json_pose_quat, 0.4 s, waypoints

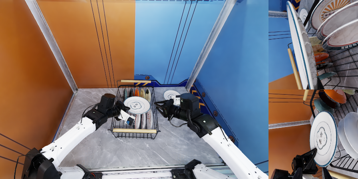R 283 -119 334, 65 63 -42, -29 -31 -91, 26. L 322 48 255, 51 -67 -54, -40 37 -84, 5. Camera -99 34 852, 70 -4 -71, -4 -100 1
{"right": {"position": [0.283, -0.119, 0.334], "rotation": [0.492, -0.780, 0.320, -0.215], "gripper": 0.026}, "left": {"position": [0.322, 0.048, 0.255], "rotation": [0.132, -0.320, 0.817, -0.460], "gripper": 0.005}}

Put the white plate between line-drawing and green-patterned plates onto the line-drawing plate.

{"right": {"position": [0.278, -0.116, 0.321], "rotation": [0.483, -0.788, 0.327, -0.197], "gripper": 0.027}, "left": {"position": [0.326, 0.040, 0.289], "rotation": [0.158, -0.259, 0.806, -0.509], "gripper": 0.000}}
